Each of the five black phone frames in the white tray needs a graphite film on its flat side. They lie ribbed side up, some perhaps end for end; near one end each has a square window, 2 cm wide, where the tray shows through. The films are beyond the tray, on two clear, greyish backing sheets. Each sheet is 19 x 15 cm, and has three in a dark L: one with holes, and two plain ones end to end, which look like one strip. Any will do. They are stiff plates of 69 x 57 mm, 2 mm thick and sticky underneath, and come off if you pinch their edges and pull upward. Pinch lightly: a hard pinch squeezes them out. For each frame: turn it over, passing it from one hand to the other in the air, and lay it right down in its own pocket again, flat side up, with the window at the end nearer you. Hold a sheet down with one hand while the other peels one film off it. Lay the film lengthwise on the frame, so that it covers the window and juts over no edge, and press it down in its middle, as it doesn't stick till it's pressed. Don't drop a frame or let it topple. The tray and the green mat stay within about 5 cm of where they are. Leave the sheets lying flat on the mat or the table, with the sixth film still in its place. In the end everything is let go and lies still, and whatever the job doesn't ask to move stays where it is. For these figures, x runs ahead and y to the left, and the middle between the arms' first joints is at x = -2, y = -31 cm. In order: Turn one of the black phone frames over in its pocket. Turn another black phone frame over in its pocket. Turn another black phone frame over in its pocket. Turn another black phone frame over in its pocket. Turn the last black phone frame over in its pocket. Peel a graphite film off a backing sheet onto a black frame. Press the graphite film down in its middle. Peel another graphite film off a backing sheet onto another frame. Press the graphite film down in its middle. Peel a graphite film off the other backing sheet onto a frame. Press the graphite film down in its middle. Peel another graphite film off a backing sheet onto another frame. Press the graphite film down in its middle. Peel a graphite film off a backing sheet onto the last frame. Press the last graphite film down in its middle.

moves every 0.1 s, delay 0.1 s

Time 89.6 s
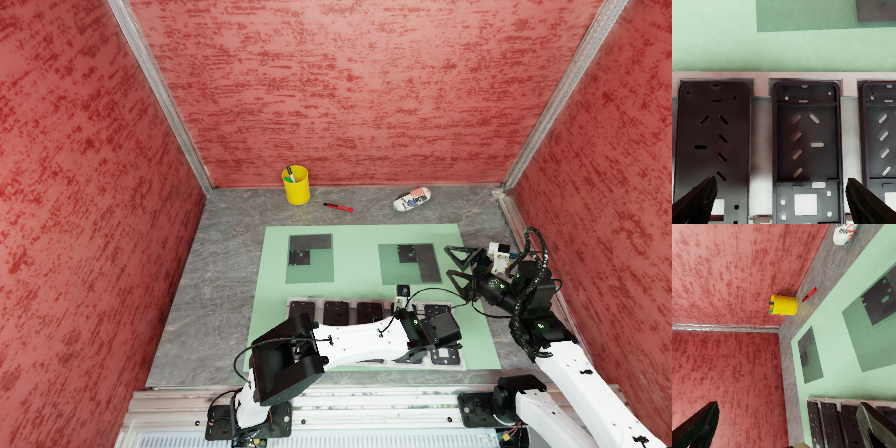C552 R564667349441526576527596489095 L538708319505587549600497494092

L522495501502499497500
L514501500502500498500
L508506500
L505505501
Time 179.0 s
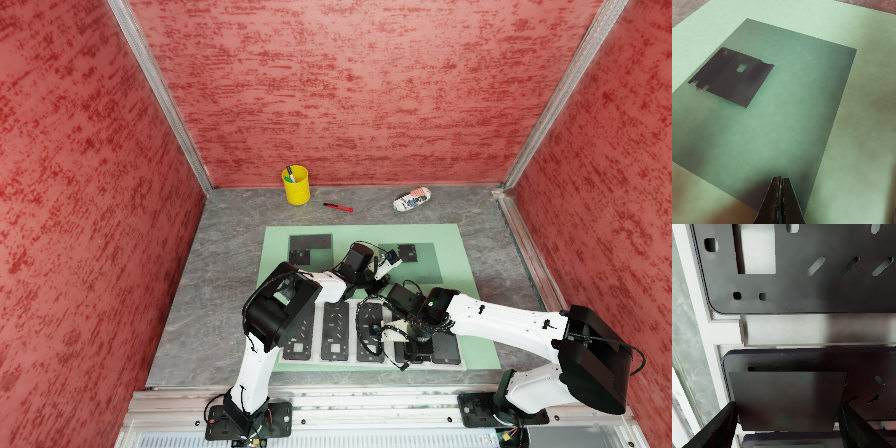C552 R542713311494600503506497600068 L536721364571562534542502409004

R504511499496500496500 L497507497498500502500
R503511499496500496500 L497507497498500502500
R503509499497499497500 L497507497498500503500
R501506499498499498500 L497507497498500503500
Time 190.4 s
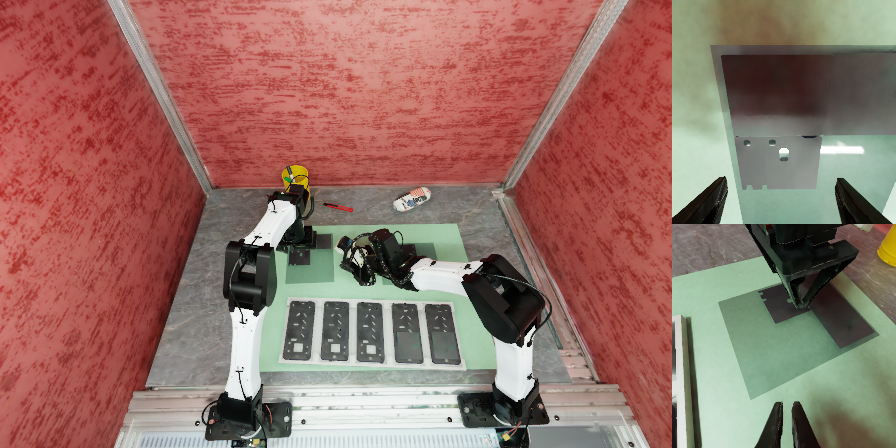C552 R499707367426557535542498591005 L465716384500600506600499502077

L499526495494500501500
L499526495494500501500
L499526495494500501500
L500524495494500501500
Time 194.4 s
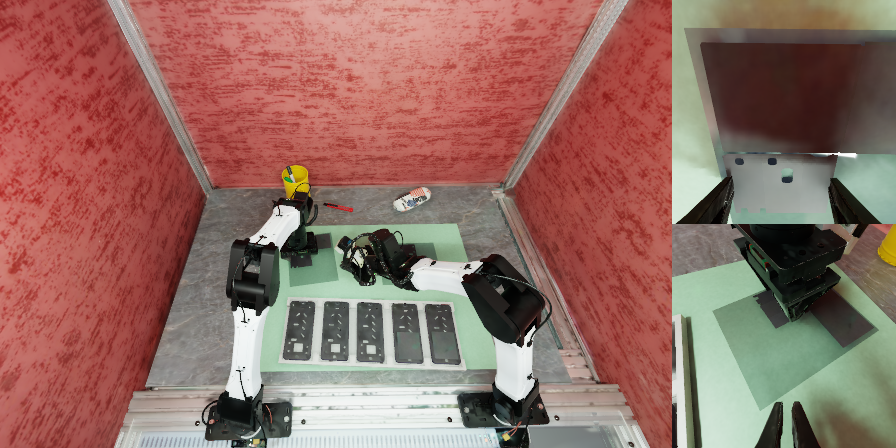C552 R499707367426557535542498591005 L466721381497600502599502515068

L519480493504488497500
L518480496504491496500
L516480498504493496500
L513480500504496496500
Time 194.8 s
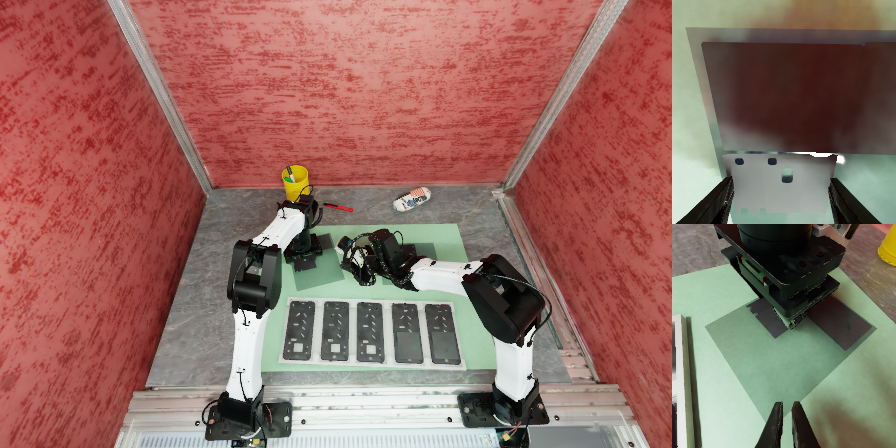C552 R499707367426557535542498591005 L469721378497600502596503527068

L512480501504498496500
L511481502504499497500
L510482502504500497500
L509484501503501497500
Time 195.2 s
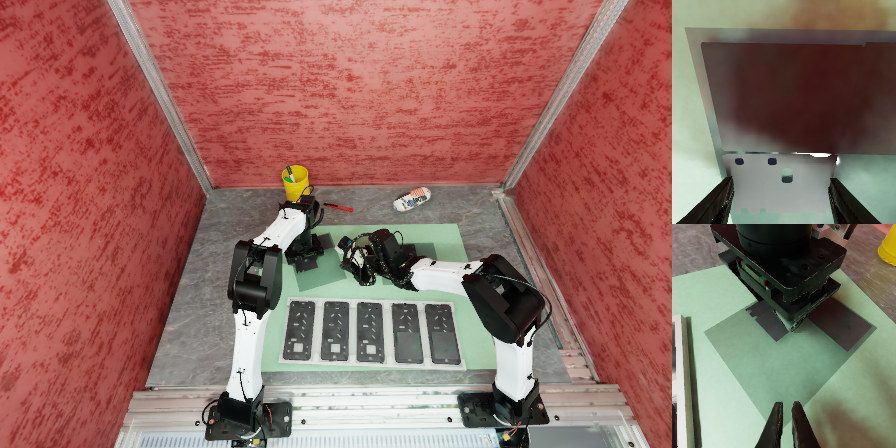C552 R499707367426557535542498591005 L470721377497600502595502530068

L507488501502501498500
L505491501
L504493501501500499500
L503495500
L503497500500501499500
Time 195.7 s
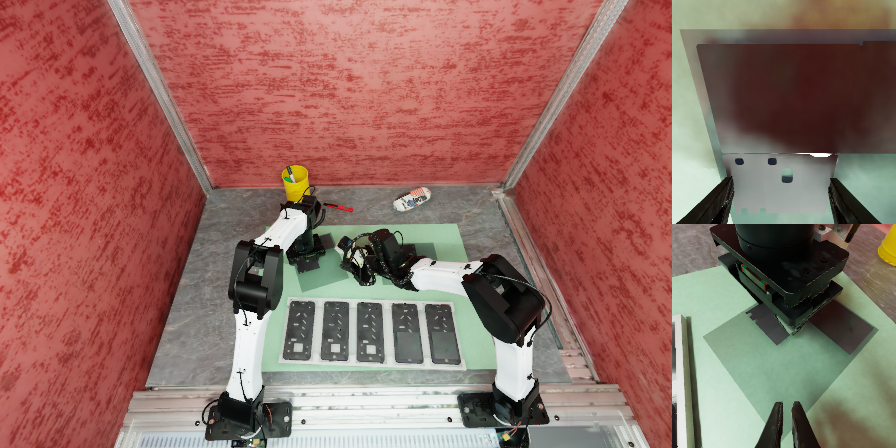C552 R499707367426557535542498591005 L471721377498600501595502530068

L503500499
L503500500
L503500499
L503500499
L502500499
L502500499
L503500499
L503500499
L503500499
L502500499
L502500499
R498504501 L502500499
R496507501500499500500 L503500500
R494512501499498499500 L503500499
R493516502 L503500499
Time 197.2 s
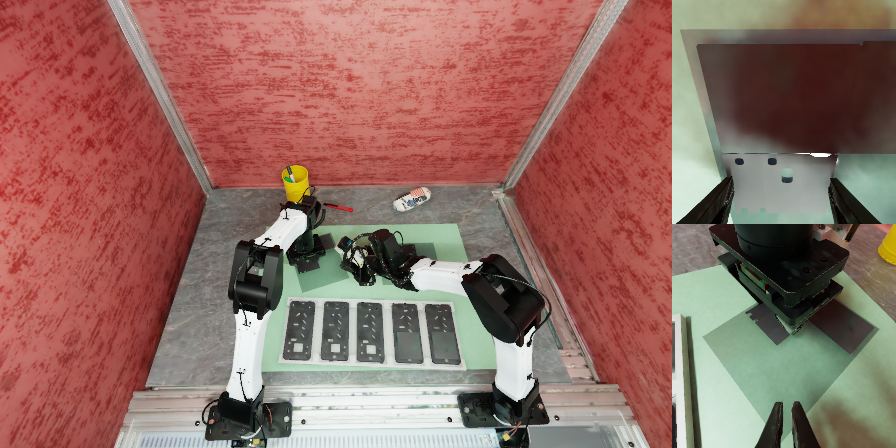C552 R499708367426558535542498591005 L471721377498600502595501531068

R493515502499498499500 L502500499
R494510503499498500500 L503500499
R494507503500498500500 L503500499
R495508502500498500500 L502500499
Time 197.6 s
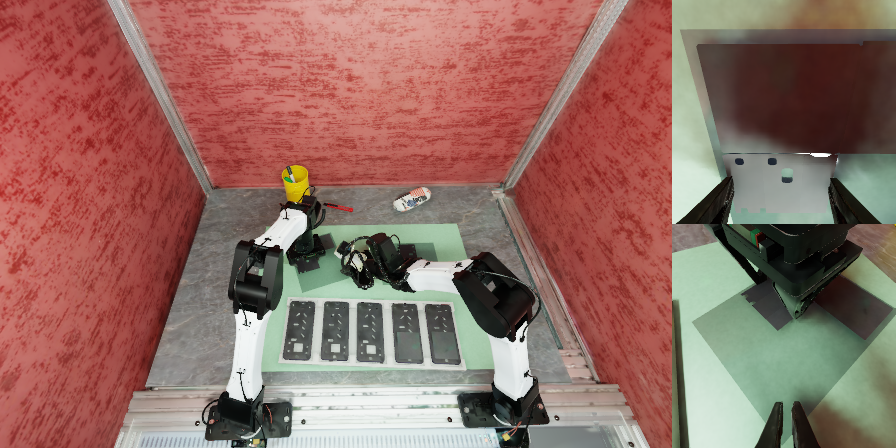C552 R499714366428562533542500591005 L471721377498600502595501531068

R495507501 L502500500
R496508501499498500500 L502500499
R496506502 L502500499
R495505502 L502500499
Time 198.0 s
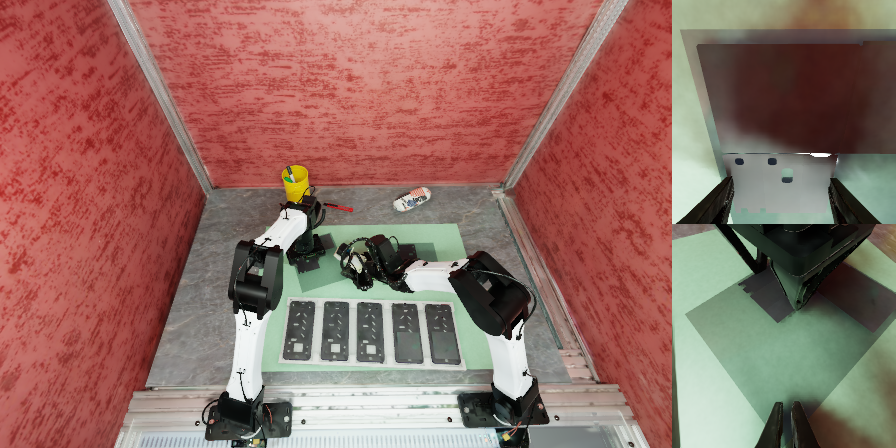C552 R499717366429563532542501591005 L471721377498600502595501531068

R495505501 L503500499
R495504500 L503500499
R496506499 L502500499
R498507498 L502500499
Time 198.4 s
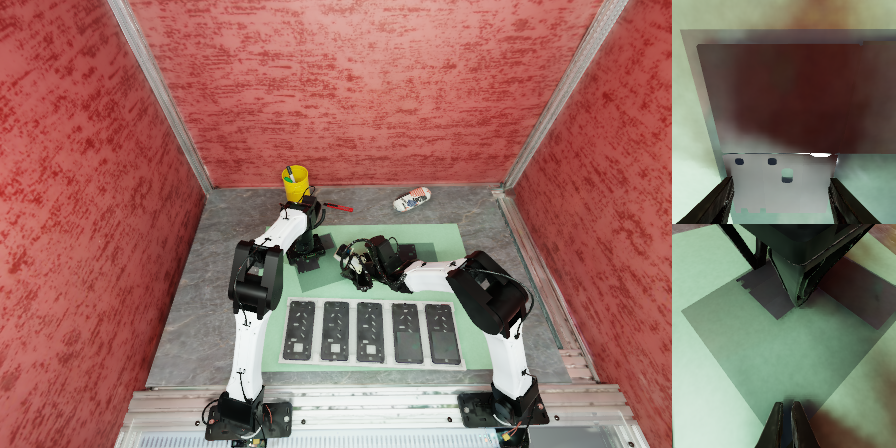C552 R499718366429563532541501591005 L471721377498600502595501531068

R499509497 L502500499
R500509497 L503500499
R499508497 L503500499
R499508496 L502500499
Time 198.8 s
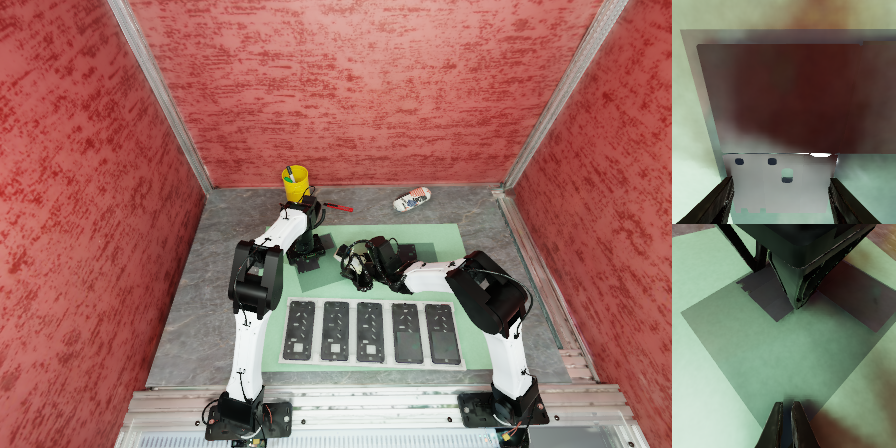C552 R499718367428562532541500591005 L471721377498600502595501531068

R499509496 L502500499
R499509496 L502500500
R500508497 L502500500
R501508497 L503500499
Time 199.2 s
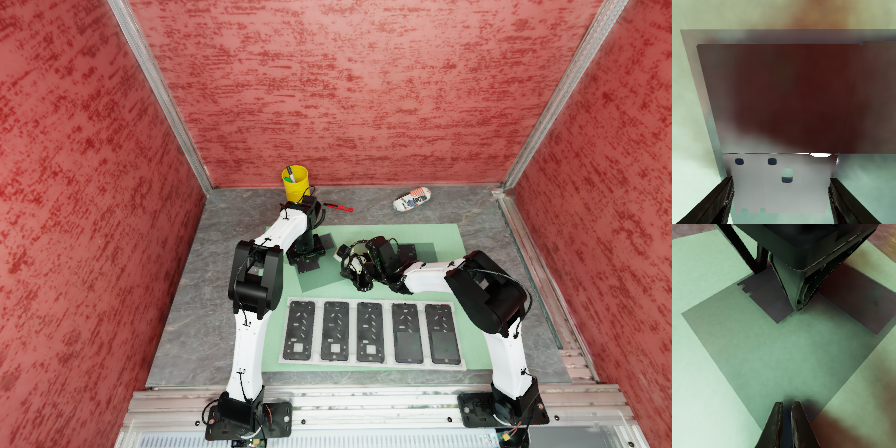C552 R499718367428561532541500591005 L471721377498600502595501531068

R501508497498499498500 L503500499
R502508497498500498500 L502500499
R502508497498500498500 L502500499
R502508497498500498500 L502500499
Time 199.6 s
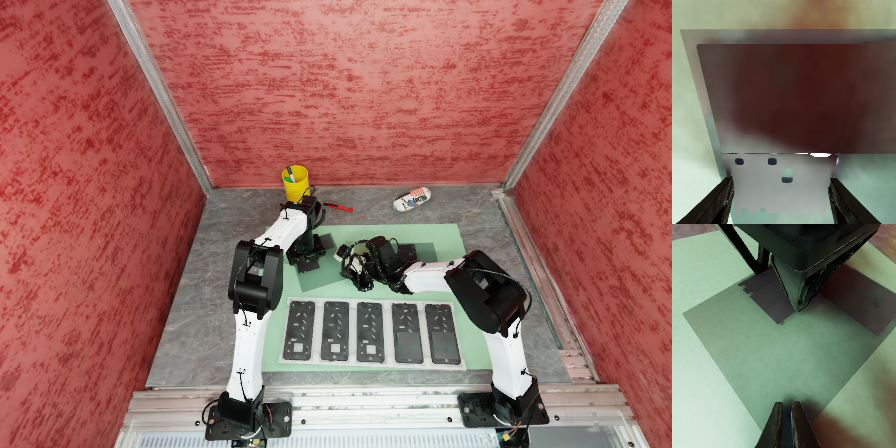C552 R499718367427561532540500592005 L471721377498600502595501531068

R502508497498500498500 L502499499
R502508497498500498500 L502497499
R502508497498500498500 L502494499
R502508497498500498500 L502490499
R502508497497500498500 L502485499
R502508497498500498500 L502480500
R501508497498500498500 L502474500
R501508497498500498500 L502469500
R502508497498500498500 L502461499
R502508497498500498500 L501455499
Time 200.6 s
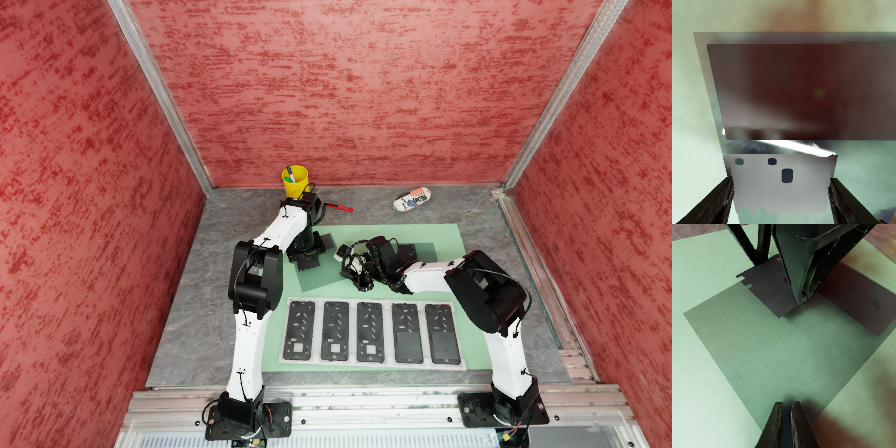C552 R499718367427560532540500592005 L472716377499600501595501530068

R502508497498500498500 L499453497500502500500
R502508497498500498500 L497455493500503501500
R502508497498500498500 L493466482499512501500
R502508497497500498500 L491473472499520501500
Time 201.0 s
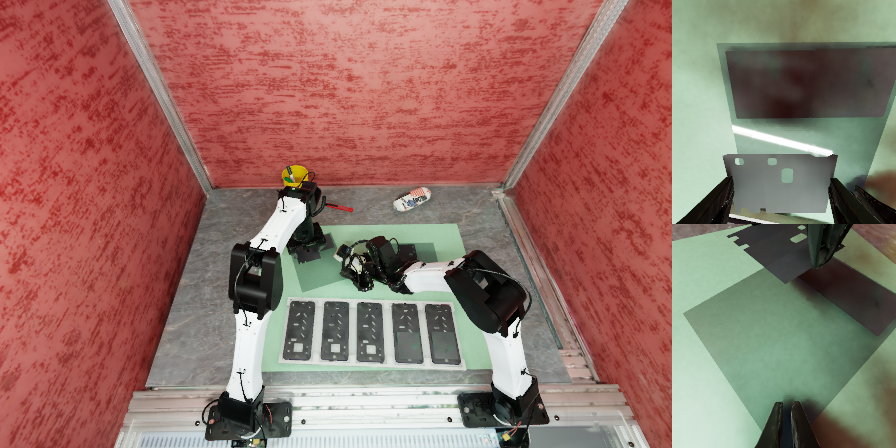C552 R499718367427560532540500592005 L473708378499600501596500529068

R502508497497500498500 L487475462501532500500
R502508497498500498500 L486475458504540499500
R502508497498500497500 L485476459507547498500
R502508497498500497500 L485478463508550497500
